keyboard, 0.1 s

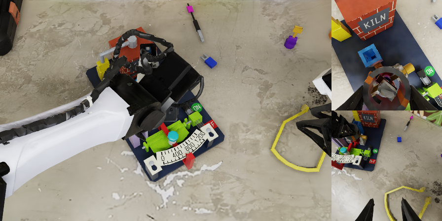R 270 525 256, -49 68 54, 75 1 66, 42. L -20 620 345, -1 83 56, 100 -2 4, 62. Camera 709, 2 89 46, 100 -2 0

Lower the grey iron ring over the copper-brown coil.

L> f3 x41
